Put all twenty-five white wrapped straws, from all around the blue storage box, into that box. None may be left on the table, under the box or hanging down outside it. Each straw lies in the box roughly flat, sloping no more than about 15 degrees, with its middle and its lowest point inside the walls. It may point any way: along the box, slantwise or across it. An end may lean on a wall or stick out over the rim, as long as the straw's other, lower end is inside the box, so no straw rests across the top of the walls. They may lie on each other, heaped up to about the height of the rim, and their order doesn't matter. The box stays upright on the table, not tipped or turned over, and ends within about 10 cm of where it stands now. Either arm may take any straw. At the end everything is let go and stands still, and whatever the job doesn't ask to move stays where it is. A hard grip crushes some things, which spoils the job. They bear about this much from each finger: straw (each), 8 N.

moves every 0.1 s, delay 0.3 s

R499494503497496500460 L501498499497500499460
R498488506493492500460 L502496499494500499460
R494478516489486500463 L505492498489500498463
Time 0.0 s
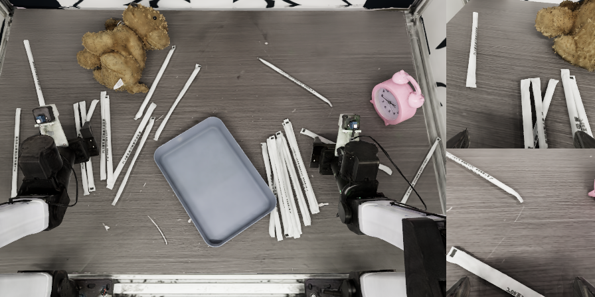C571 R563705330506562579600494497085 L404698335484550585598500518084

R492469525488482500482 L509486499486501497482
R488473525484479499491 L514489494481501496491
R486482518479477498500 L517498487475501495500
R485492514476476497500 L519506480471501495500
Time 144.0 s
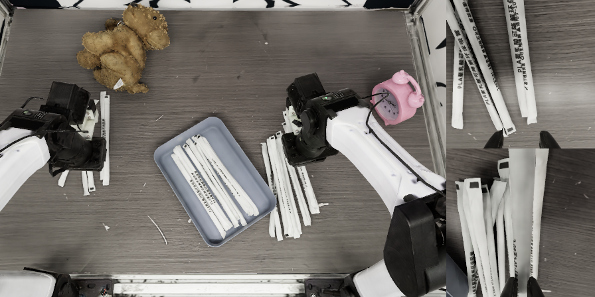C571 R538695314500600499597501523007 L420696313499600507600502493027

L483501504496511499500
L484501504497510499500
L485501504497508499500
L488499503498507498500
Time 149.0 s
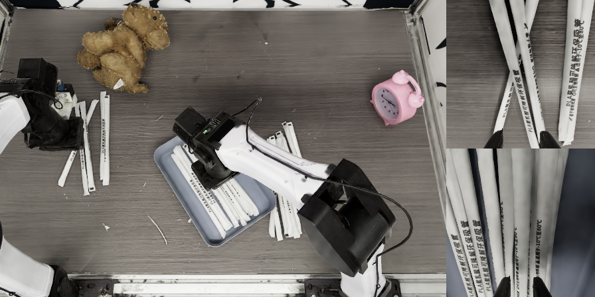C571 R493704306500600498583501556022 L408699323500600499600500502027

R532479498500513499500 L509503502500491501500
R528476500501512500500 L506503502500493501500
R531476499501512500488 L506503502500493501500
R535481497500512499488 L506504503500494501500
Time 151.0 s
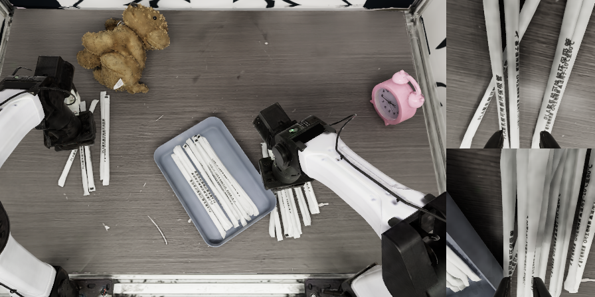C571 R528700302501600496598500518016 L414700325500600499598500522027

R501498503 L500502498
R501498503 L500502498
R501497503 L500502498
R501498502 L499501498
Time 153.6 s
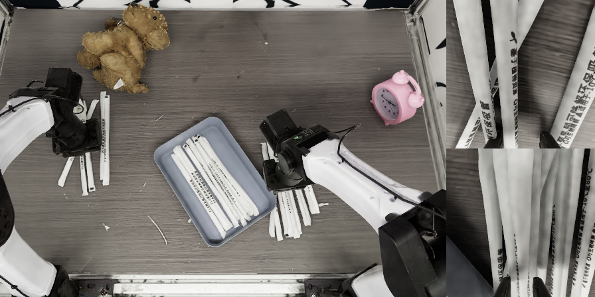C571 R529705303499600500599501516016 L414710324500600498597500522027

R501506498
R500503500
hold
hold
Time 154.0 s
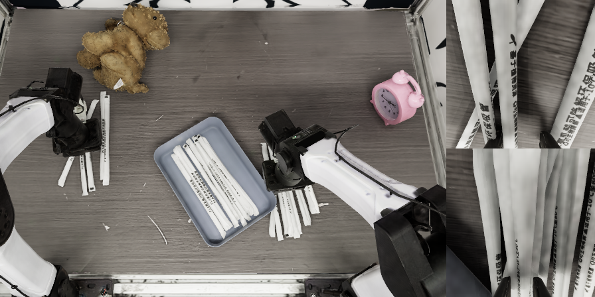C571 R529707303499600498599501516016 L414710324500600499597500522027

R500500500 L500500500500501500481
L500500500500501500481
L500500500500501500491
hold
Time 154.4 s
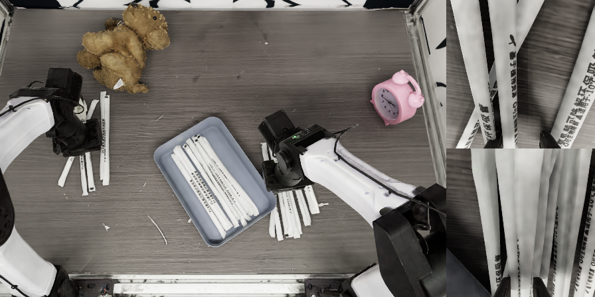C571 R529707303500600498599501516016 L414710324500600499598500522017

R500499500500500500492
R500499500500500500492
hold
hold
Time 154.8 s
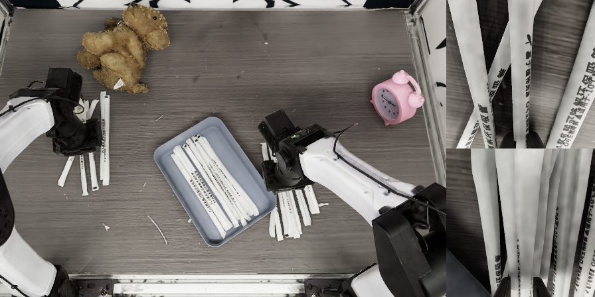C571 R529707303500600498599501516014 L414710324500600499598500521007

hold
hold
L502490500
L504480501
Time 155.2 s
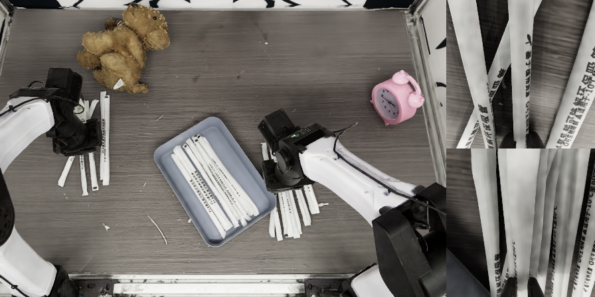C571 R529707303500600498599500516008 L414710324500600499598500521007

L509466502
L513453505
L512454505
R502495499 L507465501502498500500
R502490500 L501477497501497500500
R506482500 L500485497500497500500
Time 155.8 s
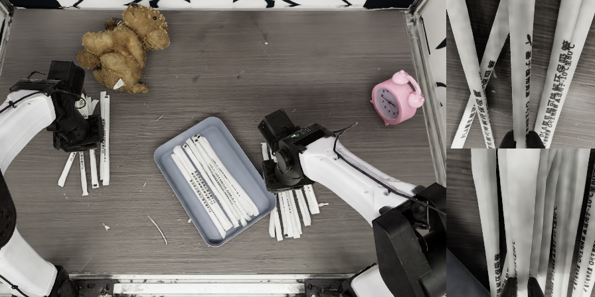C571 R529707303500600498599500516008 L417703326500600498598500518007

R508475501 L500486500502497500500
R509472502 L500486502503497500500
R507470504 L500486503503498500500
R506471505503499501500 L500487503503498500500
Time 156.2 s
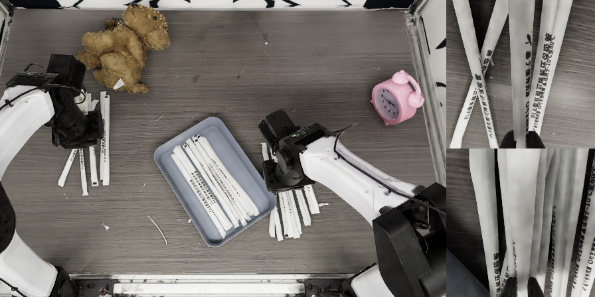C571 R530706302501600496599500516008 L418701325500600496598501519007

R506473504503499501500 L500489503503499500500
R505475503503499501500 L500495502
R505476503503499501500
R504476504503499501500
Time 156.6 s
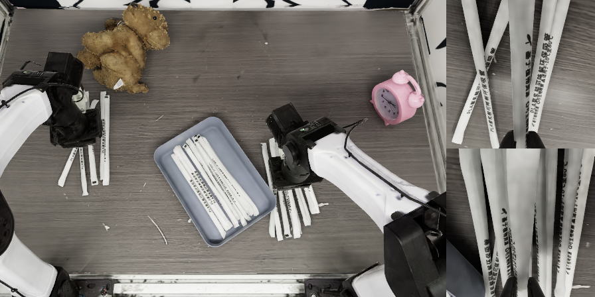C571 R533701303501600496599500515008 L418697325500600498598500521007

R504476505503499501500
R504477505503499501500
R503480504503499501500
R502482503503499501500
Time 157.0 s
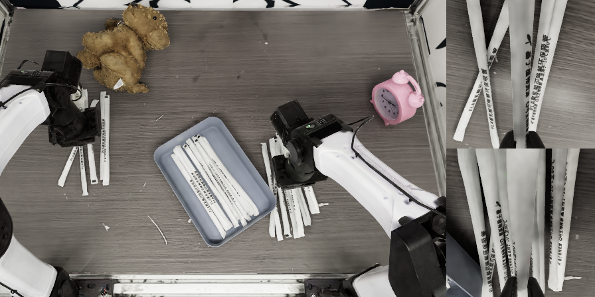C571 R534699303501600495599500515008 L418697325500600499598500521007

R501483503504499502500
R500484504504499502500
R500484504504499502500
R500485504504499501500
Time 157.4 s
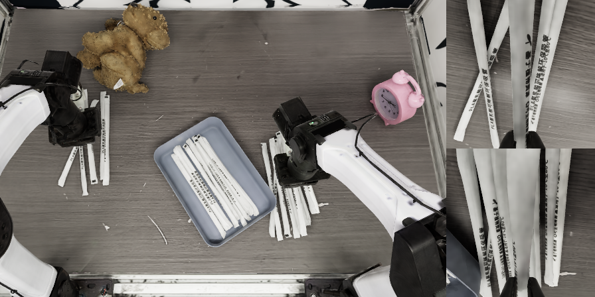C571 R535698303501600495599499515008 L418697325500600499598500521007

R499487504503499501500
R499491503
R500497501
hold
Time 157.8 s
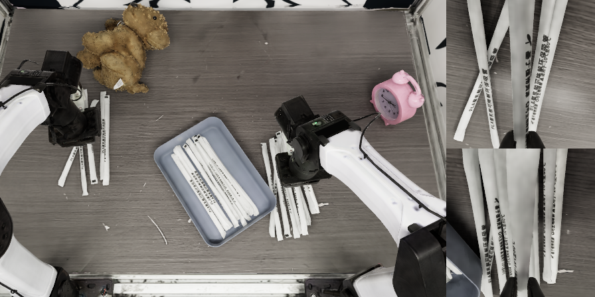C571 R535695303500600497599500516008 L418697325500600499598500521007

hold
hold
hold
L509491496500498500500
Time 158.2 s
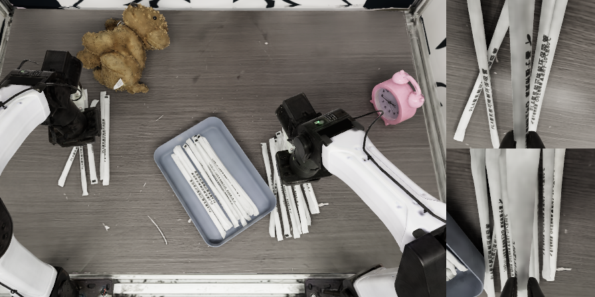C571 R535694304500600498599500517008 L418697325500600499598500521007

L518481492500496500500
L535469483499494500500
L546460475499491500500
L546461472500489500500
L539467471499488500500
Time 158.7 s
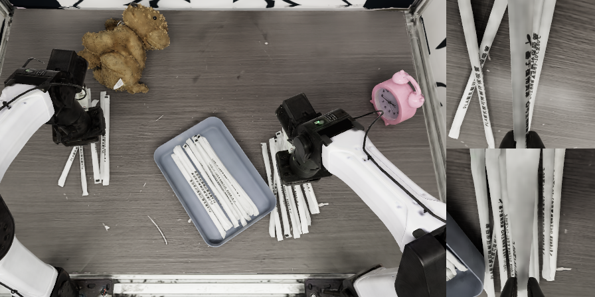C571 R535694304500600498599500517008 L423695325500600499598501521007

L532475472498486500500
L520483479497488500500
L522484479498489500500
L525483479499489500500
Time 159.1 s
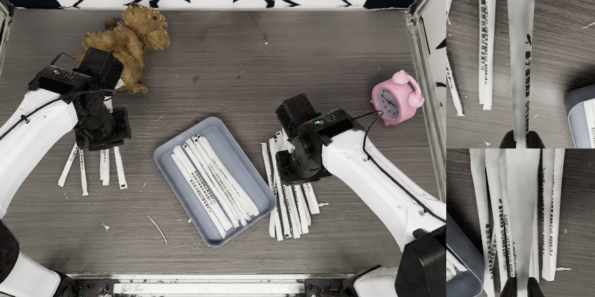C571 R535694304500600498599500517008 L439685318500600500596500526007

L533482476499490500500
L525483480499491500500
L524487481499490500500
L525491479499489500500
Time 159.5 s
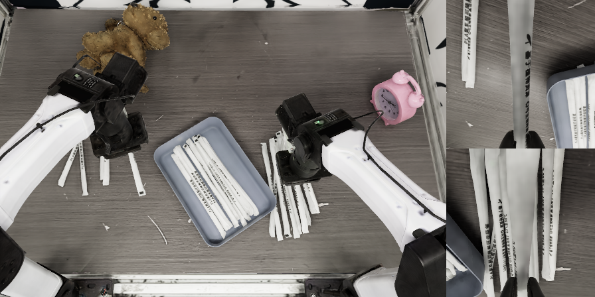C571 R535694304500600498599500517008 L449681313500600499595500532007

L531493477498489501500
L525495480498492501500
L524501483498491501500
L524510482497490502500
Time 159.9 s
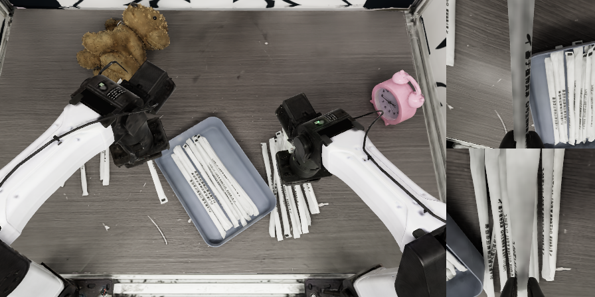C571 R535694304500600498599500517008 L460678308501600501593499537007

L530514480496489502500
L525511484497491502500
L523517488499491501500
L521524490499490500500
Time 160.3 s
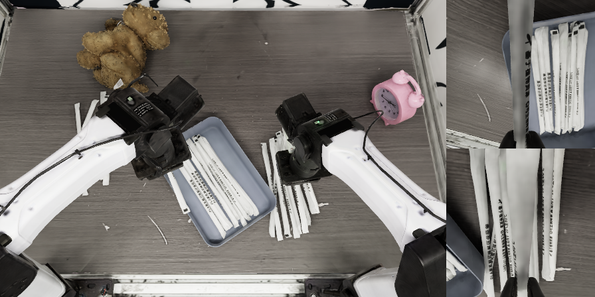C571 R535694304500600498599500517008 L470679302500600500591500542007

L524532488499490500500
L517530489498492501500
L512535490498492502500
L508539494499491501500
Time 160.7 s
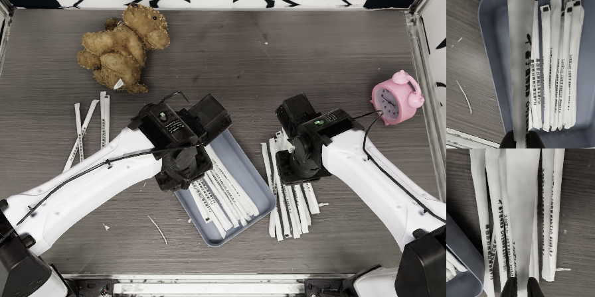C571 R535694304500600498599500517008 L477682299501600501588499547007

L507543493498492501500
L505545494498494501500
L504543496499496500500
L502533497499497500500
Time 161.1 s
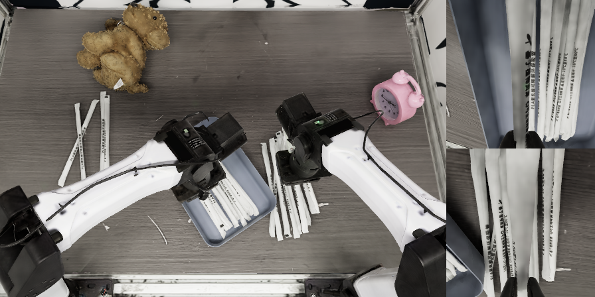C571 R535694304500600498599500517008 L482694296500600500585500553007

L501525497
L500516498499498500520
L497512496499499501520
L490497496498501502511
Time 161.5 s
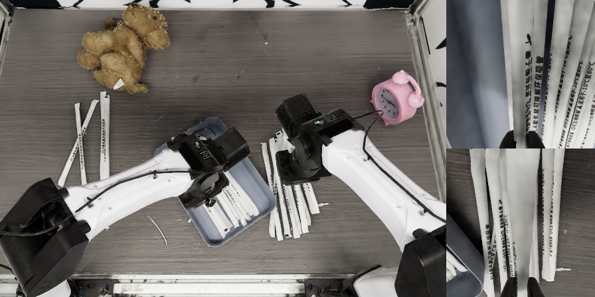C571 R535694304500600498599500517008 L484704296500600500584500555007

L485483496497502503500
L466471502497505503500
L451459509498507502500
L443460513499508501500
